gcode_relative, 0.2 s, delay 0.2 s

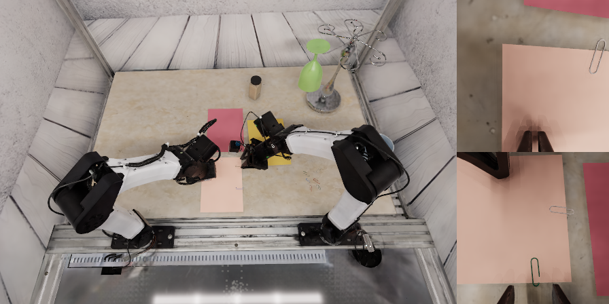R 252 -36 37, 1 60 -80, 100 -2 0, 33. L 217 98 15, 24 -20 -95, 7 -97 22, 4. Camera -122 9 825, 47 1 -88, -1 -100 -2

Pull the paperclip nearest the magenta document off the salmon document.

T1 G91 G1 X0.9 Y3.7 Z-8.5 A0.1 B0.2 C2.6 S33.5
T2 G91 G1 X-0.5 Y0.2 Z0.0 A0.2 B-0.1 C0.0 S3.2
